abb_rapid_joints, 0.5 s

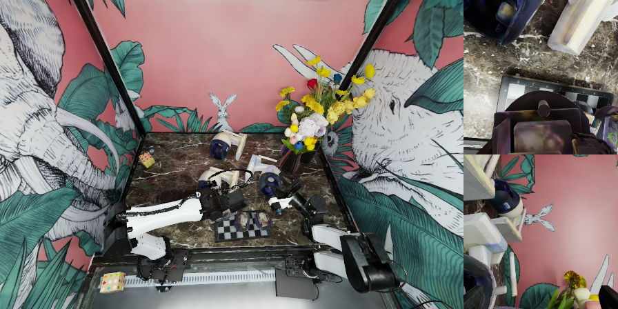R joints 10 72 9 65 -33 -83, 300 -159 198, 74 67 2, 6 -10 99, 94. L joints -64 79 65 -61 -18 -86, 166 69 167, 38 -11 -92, 35 -90 26, 70. Camera -130 53 920, 62 0 -79, 6 -100 4
T_ROB_R: MoveAbsJ [10.5,72.1,9.2,65.0,-32.7,-82.6], vmax, fine, tool0;
T_ROB_R: g_MoveTo 93.8;
T_ROB_L: MoveAbsJ [-63.6,78.6,65.2,-60.7,-17.7,-86.3], vmax, fine, tool0;
T_ROB_L: g_MoveTo 69.5;

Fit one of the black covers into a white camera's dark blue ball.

T_ROB_R: MoveAbsJ [15.3,69.6,10.9,69.2,-40.0,-90.0], vmax, fine, tool0;
T_ROB_L: MoveAbsJ [-51.6,78.1,75.6,-61.8,2.6,-93.6], vmax, fine, tool0;
T_ROB_L: g_MoveTo 29.0;
